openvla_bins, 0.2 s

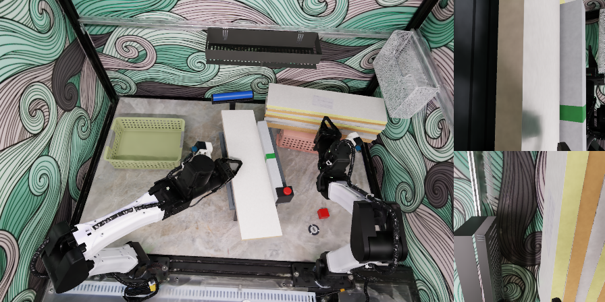R 338 -99 946, 11 -85 51, -2 51 86, 29. L 27 48 833, 69 -28 67, 47 -53 -71, 36. Camera 1000, 2 -51 -86

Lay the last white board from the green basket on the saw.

128 128 128 128 128 128 80 122 132 130 122 103 145 99
